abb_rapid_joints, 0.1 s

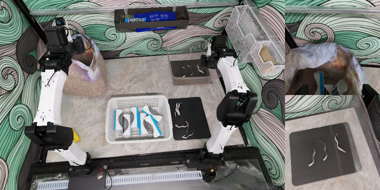R joints -7 112 105 -52 2 4, 487 -374 202, 52 -10 -85, -21 -98 -1, 28. L joints -2 100 113 -39 -9 -3, 510 309 400, 90 12 -42, 12 -99 -2, 70. Camera -88 15 919, 49 -2 -87, -7 -100 -2
T_ROB_R: MoveAbsJ [-7.5,111.8,105.2,-52.5,2.0,4.3], vmax, fine, tool0;
T_ROB_R: g_MoveTo 27.8;
T_ROB_L: MoveAbsJ [-2.2,100.5,113.5,-38.6,-8.9,-2.7], vmax, fine, tool0;
T_ROB_L: g_MoveTo 69.8;

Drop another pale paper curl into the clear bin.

T_ROB_R: MoveAbsJ [-5.5,99.5,92.2,-59.7,3.2,9.3], vmax, fine, tool0;
T_ROB_R: g_MoveTo 26.8;
T_ROB_L: MoveAbsJ [-13.0,91.8,104.7,-47.4,-21.5,-13.1], vmax, fine, tool0;
T_ROB_L: g_MoveTo 70.3;
